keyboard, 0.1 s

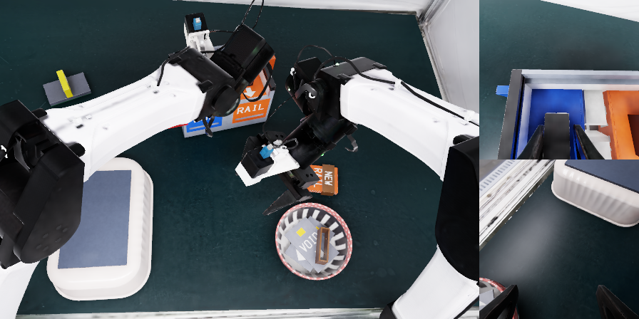R 82 608 241, -59 71 -39, -55 1 84, 78. L -21 603 452, -19 71 68, 96 -2 28, 27. Camera 714, 8 90 44, 100 -9 0

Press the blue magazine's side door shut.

L> r3 z10
